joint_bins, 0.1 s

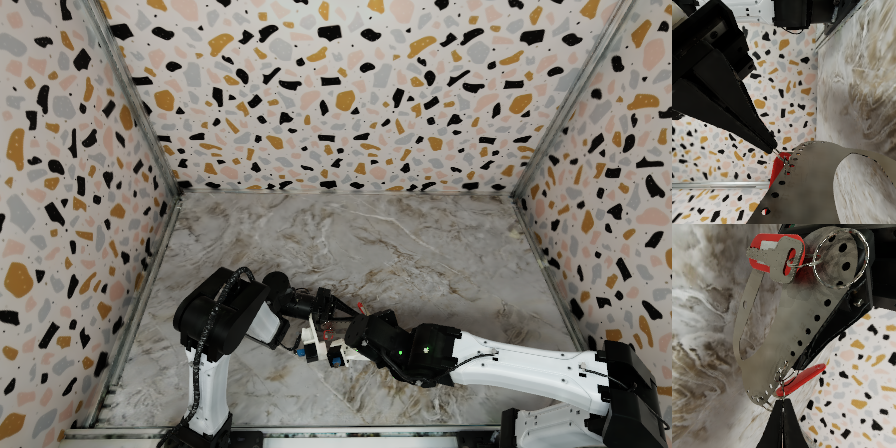R joints 69 83 59 -37 35 -53, 212 -24 151, 69 16 -71, 64 32 70, 2. L joints -26 116 34 87 78 86, 237 13 131, -23 -97 2, 2 -3 -100, 2. Camera -115 75 875, 64 -2 -77, -1 -100 2

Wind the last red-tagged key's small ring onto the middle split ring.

128 128 127 129 129 128 0 128 128 128 128 128 128 1
